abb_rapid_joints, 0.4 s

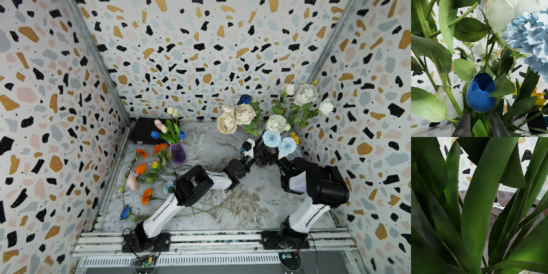R joints -14 102 25 79 -39 1, 406 -297 159, 90 43 3, 43 -90 -1, 70. L joints -60 139 91 77 -12 -6, 360 -220 263, 63 -62 48, -76 -62 19, 18. Camera -130 61 881, 64 -2 -76, -2 -100 1
T_ROB_R: MoveAbsJ [-13.8,102.5,25.2,78.8,-39.4,1.4], vmax, fine, tool0;
T_ROB_R: g_MoveTo 70.4;
T_ROB_L: MoveAbsJ [-60.2,139.4,91.4,77.0,-11.7,-6.1], vmax, fine, tool0;
T_ROB_L: g_MoveTo 18.3;

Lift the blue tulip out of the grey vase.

T_ROB_R: MoveAbsJ [-13.8,102.4,25.1,78.8,-39.1,1.4], vmax, fine, tool0;
T_ROB_R: g_MoveTo 65.4;
T_ROB_L: MoveAbsJ [-60.3,142.8,99.0,68.9,-12.2,-4.8], vmax, fine, tool0;
T_ROB_L: g_MoveTo 17.8;
